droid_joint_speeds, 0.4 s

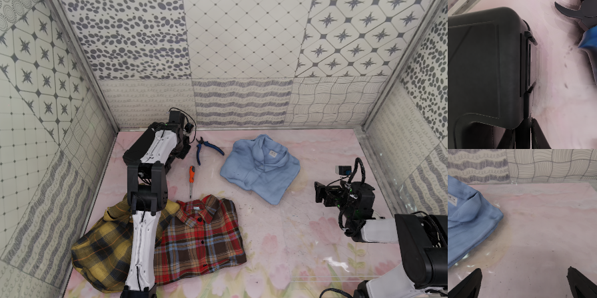R joints -1 90 23 42 -7 1, 386 -298 84, 90 9 -43, 6 -100 -6, 94. L joints -5 147 130 -50 -10 25, 584 278 35, 39 12 -91, -42 -86 -29, 18. Camera -112 77 893, 64 0 -77, -1 -100 -1

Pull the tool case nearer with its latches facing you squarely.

[0.00, 0.00, 0.00, 0.00, 0.00, 0.00, 0.00, 0.04, -0.18, -0.35, 0.30, 0.14, 0.17, 0.85]
